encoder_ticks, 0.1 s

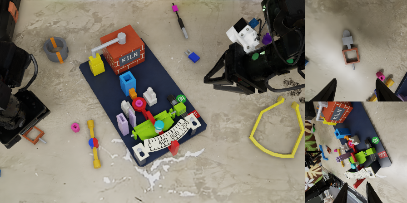R joints 12 95 80 -56 -36 24, 333 -130 174, 13 63 -77, -6 -77 -64, 31. L joints -10 85 59 -54 -4 -56, 280 270 84, 17 5 -98, 71 -69 9, 61. Camera 11 17 709, 46 -3 -89, -3 -100 2
2179,3125,2963,1406,1643,2323,31,1936,3010,2714,1436,2000,1411,61

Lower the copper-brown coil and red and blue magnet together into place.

2146,3073,2934,1422,1590,2292,32,1903,3041,2731,1425,1916,1292,62
